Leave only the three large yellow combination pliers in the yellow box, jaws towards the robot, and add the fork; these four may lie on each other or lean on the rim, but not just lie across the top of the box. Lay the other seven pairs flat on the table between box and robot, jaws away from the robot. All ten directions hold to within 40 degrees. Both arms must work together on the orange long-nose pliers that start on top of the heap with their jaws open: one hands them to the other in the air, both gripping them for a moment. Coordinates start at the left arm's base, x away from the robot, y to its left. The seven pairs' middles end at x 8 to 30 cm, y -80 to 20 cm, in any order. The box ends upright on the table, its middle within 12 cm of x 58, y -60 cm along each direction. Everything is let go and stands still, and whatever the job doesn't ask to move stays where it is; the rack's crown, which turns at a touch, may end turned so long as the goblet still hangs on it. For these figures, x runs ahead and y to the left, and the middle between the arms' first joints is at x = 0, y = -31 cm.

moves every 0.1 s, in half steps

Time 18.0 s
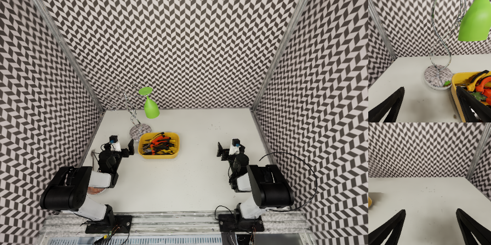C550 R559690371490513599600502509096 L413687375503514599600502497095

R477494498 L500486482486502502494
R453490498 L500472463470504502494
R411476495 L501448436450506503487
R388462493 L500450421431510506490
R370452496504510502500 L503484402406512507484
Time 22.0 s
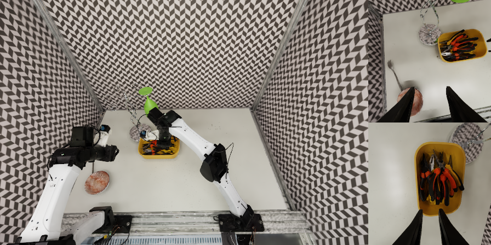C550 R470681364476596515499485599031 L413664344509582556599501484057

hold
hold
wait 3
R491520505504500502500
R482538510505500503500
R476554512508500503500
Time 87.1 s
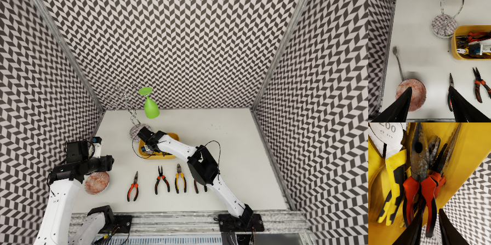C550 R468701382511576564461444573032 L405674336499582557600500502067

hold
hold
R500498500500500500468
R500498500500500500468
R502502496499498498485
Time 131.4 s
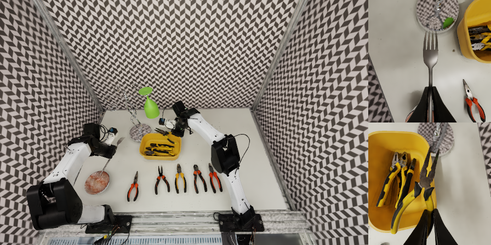C550 R483689387454587520518487598014 L405689355509592539594505466007

R529360467478536579490 L614468494536582506494
R525374473485530571490 L614468494535580504494
R513380484492524565490 L612468496535580504494
R492388494503514550490 L591470498531564502494
R480398496509506538490 L571472503527552501494
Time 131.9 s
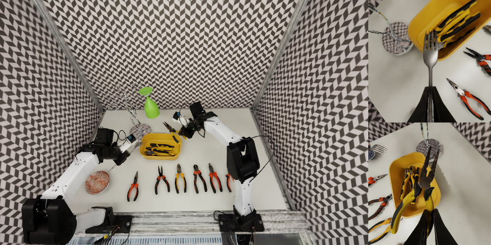C550 R492683383436574519539509592014 L426688351526587543568515428007

R476404500512500526490 L541474507520532499494
R479410497514498522490 L523476512517518498494
R483412496514498520490 L513478512515510495494
R483414496516498518490 L510478512513508497494
R486420496513498515490 L509480511512506495494
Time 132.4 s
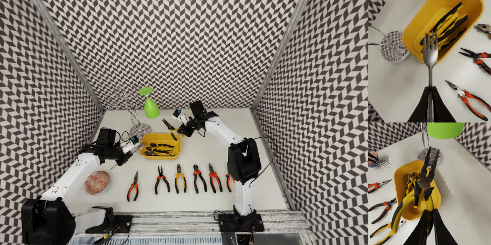C550 R490678383431569521539510591014 L428687351529585543562518423007

R489438496512498511490 L509480511512506495494
R492466499507498505490 L508482509510504497494
R494488502 L505486506507504496494
R498498504 L503494503
R501504504
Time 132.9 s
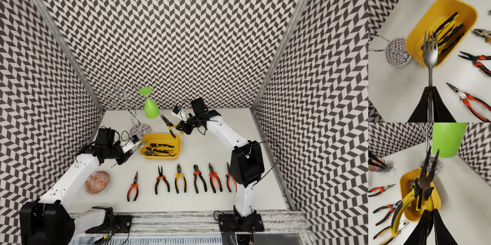C550 R489671383428565524538508592014 L430684352532583546560520422007

R503506503
R501510502
R503512500
R503512500
R503512500
R503512500
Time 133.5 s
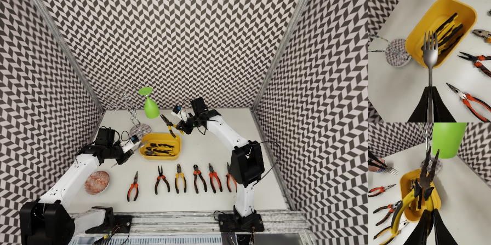C550 R489670383428565524538508592014 L430684353532582546559520422007

R501510502
R501510502
R501508502
R500508503
R500508503
R500506503
hold
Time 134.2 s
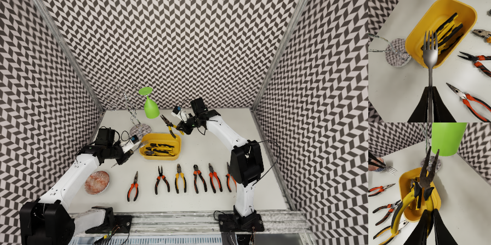C550 R489672383429566523538508592014 L430684353532582546559520422007

hold
hold
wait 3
R516504491500502500490 L517498514501506502494
R530506482497504497490 L536496527503512503494
R562516465495512494490 L570492553508522503494
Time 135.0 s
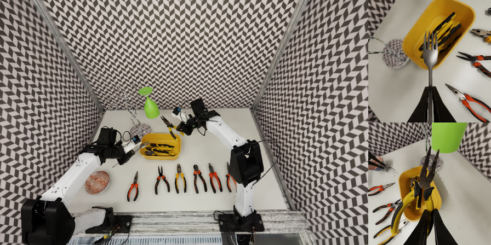C550 R490674382430568522539510592013 L433686353534583543556519420007

R590512451495516491490 L596480581515532505494
R627504439497524487490 L620472603522540505494
R644498434500528484490 L632472613526544506494
R653508424494530481490 L641486611525538505494
R654522418490530479490 L644498606522530505494
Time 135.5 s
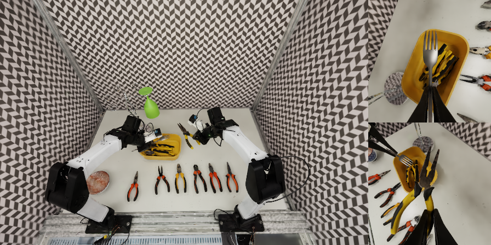C550 R515677370441575529554510583013 L458686370543582539532526409007

R653534414488530476490 L618512594518522503494
R654542410485530476490 L594522588515516503494
R655544404485528476490 L550538568514508501494
R653544402483528477490 L523552554511504501494
R651546399483526477490 L509554535511502501494
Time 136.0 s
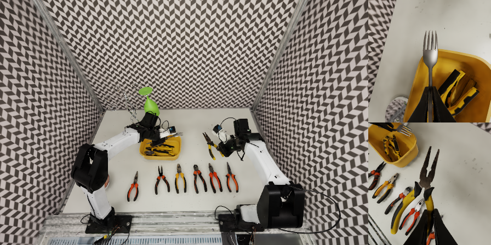C550 R546682355459584536573507568013 L473694381546580538523531408007

R647548398480524477490 L504562526508500501494
R644550395480522477490 L500560518
R639550391479522479490 L500552518
R632550389477520480490 L500532518
R625550390477518480490 L502518517
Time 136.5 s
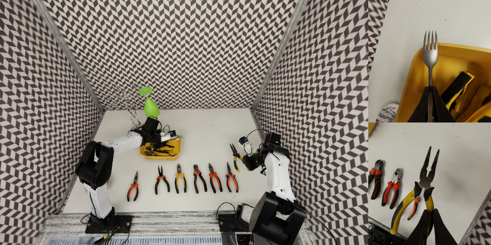C550 R575688341478591536586501551013 L473703382547580539523532408007

R603556399479516481490 L502510514
R582564406479514484490 L500512513
R552582429484506490490 L498514510
R536594453490500495490 L499516508
R522592473493496498490 L498514507
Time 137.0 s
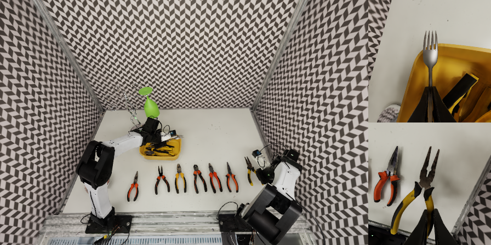C550 R594699327491595530592496540013 L473703383547579540523533408007

R513582484496496501490 L498508504
R505562490 L497504503
R499552490
R494538487
R490528485
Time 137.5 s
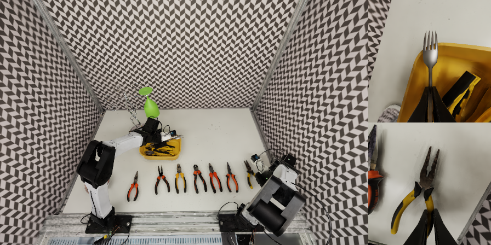C550 R596710327492595529591495542013 L473704384546579541523534409007

R488518484
R486518480494500505490
R482518476492500507490
R482518476492502507490
R483516477492502507490
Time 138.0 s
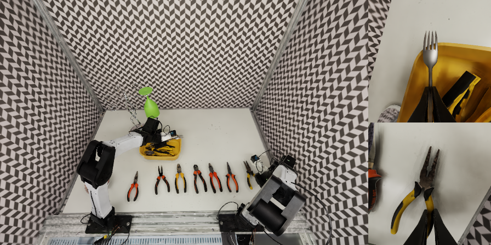C550 R596712327492595529591495542013 L473704384546579541523534409007

R490508485495502504490
R494504490
R495502494
R496500495
hold
